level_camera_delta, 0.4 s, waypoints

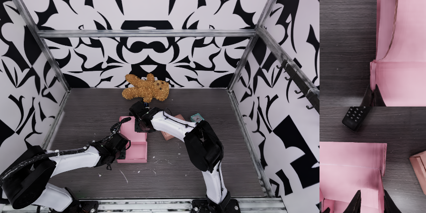R -76 779 486, -18 90 40, 98 16 9, 32. L -206 842 387, -2 85 53, 100 1 2, 4. Camera 878, 1 78 63, 100 -1 0

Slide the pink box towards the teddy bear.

R513512496498508481499 L498507495496502502496
